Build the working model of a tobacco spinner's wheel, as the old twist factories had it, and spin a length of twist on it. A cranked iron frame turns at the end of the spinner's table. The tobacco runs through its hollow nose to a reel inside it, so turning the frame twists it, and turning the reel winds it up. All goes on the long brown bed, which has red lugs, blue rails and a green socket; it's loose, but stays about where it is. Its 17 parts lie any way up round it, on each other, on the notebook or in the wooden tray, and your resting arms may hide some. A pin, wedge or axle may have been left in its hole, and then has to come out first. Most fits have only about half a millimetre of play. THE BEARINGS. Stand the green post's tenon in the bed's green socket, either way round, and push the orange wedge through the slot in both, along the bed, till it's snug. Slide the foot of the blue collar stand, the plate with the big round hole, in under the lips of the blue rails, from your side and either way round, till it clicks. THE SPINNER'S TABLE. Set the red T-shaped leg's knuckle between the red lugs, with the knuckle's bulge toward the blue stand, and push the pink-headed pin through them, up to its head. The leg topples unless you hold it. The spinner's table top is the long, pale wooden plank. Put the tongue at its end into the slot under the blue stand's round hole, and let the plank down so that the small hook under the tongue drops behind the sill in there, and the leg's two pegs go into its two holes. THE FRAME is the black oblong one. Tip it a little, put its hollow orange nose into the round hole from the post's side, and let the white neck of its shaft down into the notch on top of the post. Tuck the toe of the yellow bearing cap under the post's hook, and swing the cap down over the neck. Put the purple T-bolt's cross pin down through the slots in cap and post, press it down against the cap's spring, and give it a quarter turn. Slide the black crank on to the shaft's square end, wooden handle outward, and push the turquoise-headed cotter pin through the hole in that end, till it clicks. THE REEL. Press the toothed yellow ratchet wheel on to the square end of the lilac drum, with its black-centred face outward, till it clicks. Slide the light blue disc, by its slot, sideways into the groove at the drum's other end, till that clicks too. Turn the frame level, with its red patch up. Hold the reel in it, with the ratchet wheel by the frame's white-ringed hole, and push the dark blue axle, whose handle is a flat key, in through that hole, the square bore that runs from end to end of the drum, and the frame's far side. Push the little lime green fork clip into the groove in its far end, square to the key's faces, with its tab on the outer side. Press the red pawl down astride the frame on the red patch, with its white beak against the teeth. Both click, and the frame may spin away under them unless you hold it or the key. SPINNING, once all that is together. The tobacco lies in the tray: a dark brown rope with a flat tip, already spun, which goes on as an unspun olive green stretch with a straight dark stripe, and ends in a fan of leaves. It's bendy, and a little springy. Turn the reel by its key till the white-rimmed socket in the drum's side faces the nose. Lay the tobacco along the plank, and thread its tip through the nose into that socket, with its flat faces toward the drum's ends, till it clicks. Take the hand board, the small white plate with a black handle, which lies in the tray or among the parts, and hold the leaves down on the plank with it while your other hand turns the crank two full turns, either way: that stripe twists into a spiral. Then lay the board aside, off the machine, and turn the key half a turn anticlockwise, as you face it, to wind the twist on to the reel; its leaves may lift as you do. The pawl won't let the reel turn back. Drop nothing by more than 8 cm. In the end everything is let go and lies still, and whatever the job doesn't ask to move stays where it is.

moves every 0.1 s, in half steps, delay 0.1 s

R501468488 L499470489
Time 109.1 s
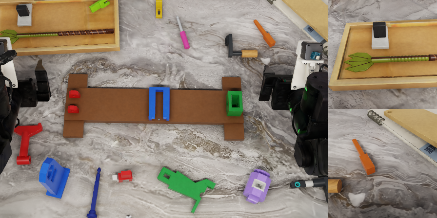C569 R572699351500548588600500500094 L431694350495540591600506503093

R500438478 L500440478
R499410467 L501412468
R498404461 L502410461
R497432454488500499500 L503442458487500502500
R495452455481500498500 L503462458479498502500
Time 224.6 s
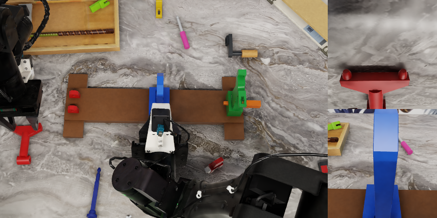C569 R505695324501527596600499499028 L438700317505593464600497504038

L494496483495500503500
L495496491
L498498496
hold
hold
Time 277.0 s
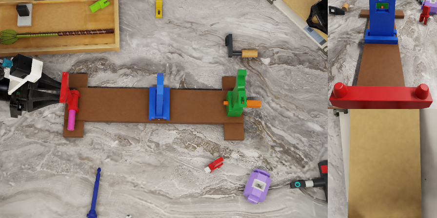C569 R595698385479592532582499557088 L459692332597526498498500400016

R495498503
R495498503
R496498502
hold
hold
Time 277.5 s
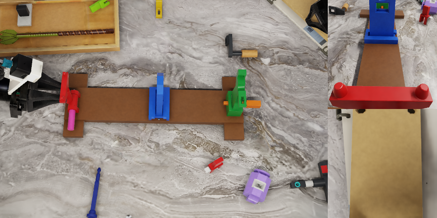C569 R594698386477592532582500558088 L459692331597526498498500400016

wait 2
R497512504
R497522508
R497528511
R495528512
R494522514
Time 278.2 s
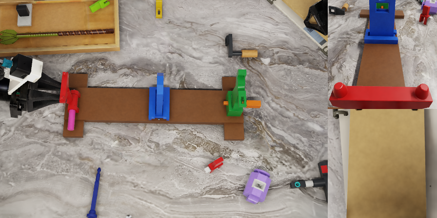C569 R594702386476592531582502558088 L459692331597526498498500400016

R497510511
R497510511
R495512512
R493516513
R494516510
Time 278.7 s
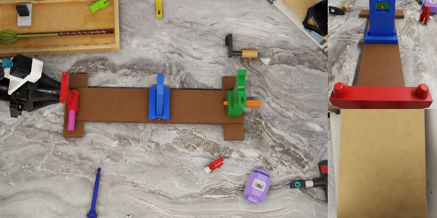C569 R595703387476592532582501558088 L459692331597526498498500400016

R493510508
R493502508
R493498508
R493498508
R494498505
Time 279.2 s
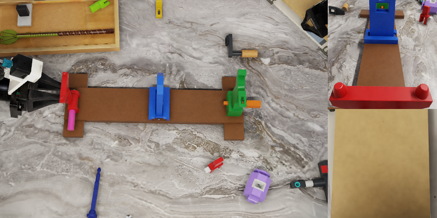C569 R594705388476592532582501558088 L459692331597526498498500400016

R496498505
hold
hold
hold
hold
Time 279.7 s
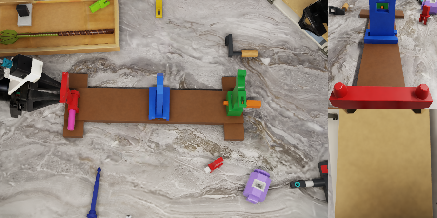C569 R593705388476592532582501558088 L459692331597526498498500400016

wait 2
R504500498499500498460
R502500499499500498460
R502500499499500498460
R502500499499500498460
R502500499499500498460
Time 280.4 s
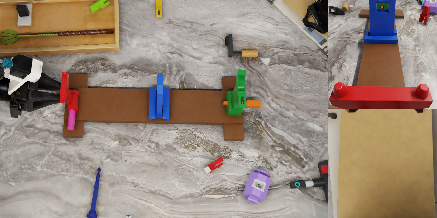C569 R594705388477592532582500557066 L459692331597526498498500400016

R499502498500500500460
R499502498
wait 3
R496466497
R496432497
R462418492503490501490
R431420488507482501490
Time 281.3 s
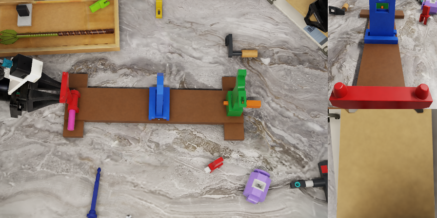C569 R594701389477592532582500557066 L459692331597526498498500400016

R387444473508470503490
R360444468513462504490
R352434475522458507490
R354428487530458510490
R359430492532458510490
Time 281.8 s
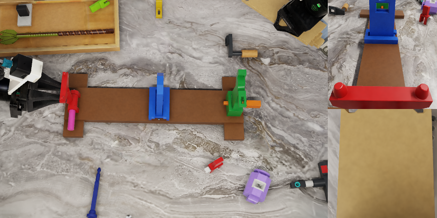C569 R568698382470592526567501574066 L459692331597526498498500400016

R360434491531458511490
R359436489529458512490
R357436488529458512490
R355436485527458513490
R354434483527458513490
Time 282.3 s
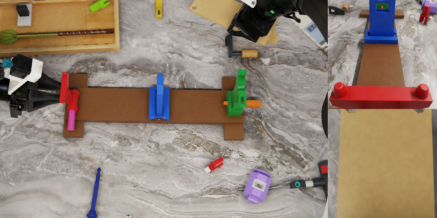C569 R543695378460588526548496588066 L459692331597526498498500400016

R355434480527458513490
R355434480525458514490
R356432482526458516490
R354430487526458516490
R352440488526458516490
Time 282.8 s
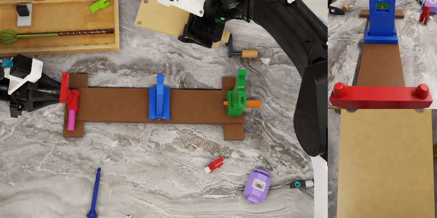C569 R514691372451584522523488597066 L459692331597526498498500400016

R353456486521458514490
R360476473515456512490
R366482463513456511490
R395484430485476506490
R417480403456498502490
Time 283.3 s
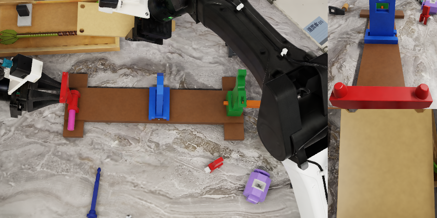C569 R483685367440579516496477597066 L459692331597526498498500400016

R449482409450508499490
R473488422453512497490
R495498442465510498490
R502502456478508500490
R502498461486504503490
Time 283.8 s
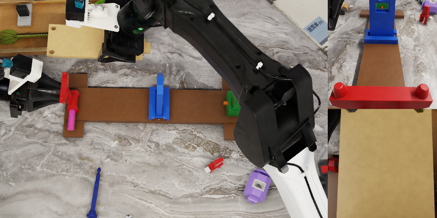C569 R476685354444583501500499600066 L459692331597526498498500400016

R501484459494502505490
R492450462504500512490
R483426464510500515490
R481422467513500516490
R483432466511500517490
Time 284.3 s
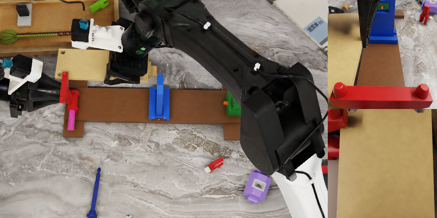C569 R478692346448585497502505600066 L459692331597526498498500400015

R483434457508496516490
R481432449506494517490
R476430445506492517490
R474428437505490518490
R472426431503488519490
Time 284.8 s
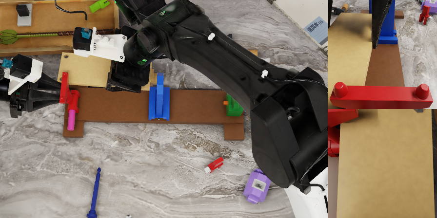C569 R480692343449586503507501600066 L459692331597526498498500400015

R471428422501486520490
R470428423497484520490
R471430425492482520490
R469430426487482518490
R469430426485482519490
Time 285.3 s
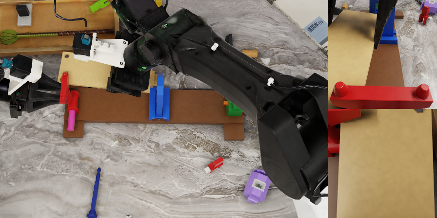C569 R480692343449585510509494599066 L459692331597526498498499400015

R469430426485482519490
R469430426485482519490
R469430426485482519490
R469430426485482519490
R478448448489486514490
R485466472493492508490
R489478488496494505490
R495490512498498501490
R500504538504502498490
R502506535
R500498545
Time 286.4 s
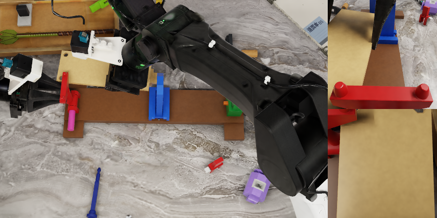C569 R479692344450586510509494599066 L459692331597526498498499400015

R502486553
R493458551501494506490
R491446531495490512490
R488436504489484517490
R485434483483480520490
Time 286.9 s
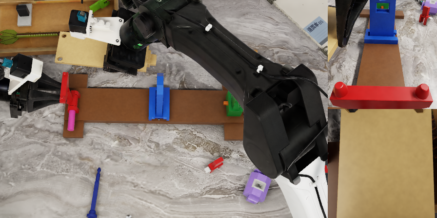C569 R478689354449585511509493599066 L459692331597526498498499400015

R487454480485484514490
R493474481488488511490
R500492482489492505490
R501498488493494504490
R499496494496496505490
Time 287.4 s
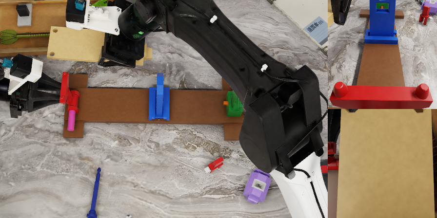C569 R476682352444583503503499600066 L459692331597526498498499400015

R497492499498496505490
R498490501498498505490
R497492504
R498494501
hold
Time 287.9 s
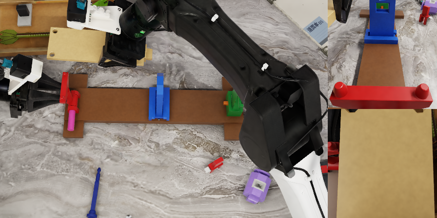C569 R476682352442582500502501600066 L459692331597526498498499400015

hold
hold
R500502487
R498504474501500502490
R500506464
R498482461505500504490
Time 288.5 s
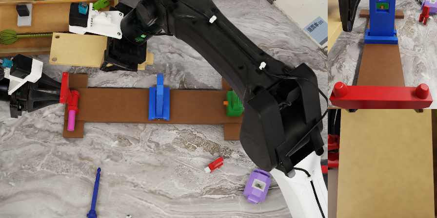C569 R477687349444583497502504600066 L459692331597526498498499400015

R486450464512500510490
R484442456512498510490
R483448446509496509490
R481452438506494508490
R480454431502492508490
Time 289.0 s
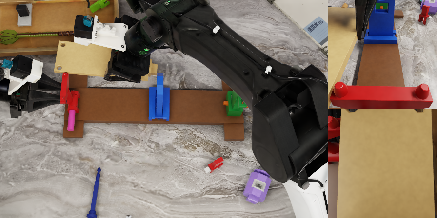C569 R479688347444583503506500600066 L459692331597526498498500400015

R480456425499488507490
R479456421497486508490
R478458422495484507490
R478458417493482508490
R478458413492480506490
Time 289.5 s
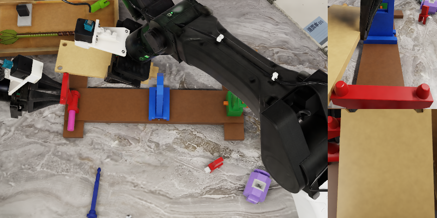C569 R479688346444582509511496599066 L459692331597526498498500400015

R477460406492480506490
R477460402490478507490
R477460402488478508490
R476462405488476506490
R476462405486474507490
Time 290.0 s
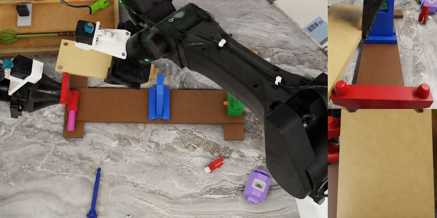C569 R480688346444582513513494599066 L459692331596526498498500400015

R474462405486474507490
R474464405486474507490
R474462405486474507490
R474462405486474507490
R474462405486474507490
R474462405486474507490
R485476454493486504490
R496488502500496500490
R493480513498492501490
R488474524496488502490
R484470517492482502490
